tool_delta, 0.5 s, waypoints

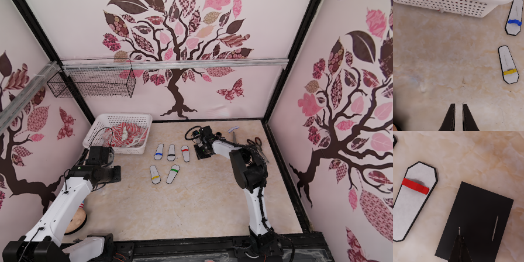R 23 866 601, -28 87 41, 83 0 56, 0. L -366 743 389, -5 89 45, 99 0 13, 12. Camera 894, 0 75 66, 100 0 0

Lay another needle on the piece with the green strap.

R525459446486504525500 L500501500500500500501
